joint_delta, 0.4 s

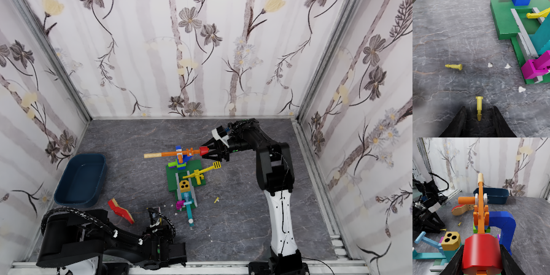R joints 11 135 111 -81 -85 -105, 394 -55 183, -22 97 -8, 98 22 -1, 36. L joints -80 98 31 -22 -53 -89, 170 117 16, 80 10 -59, 13 -99 1, 28. Camera -128 -65 903, 64 0 -77, 0 -100 0

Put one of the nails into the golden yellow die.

R500500500500500500464 L504504498507496504499
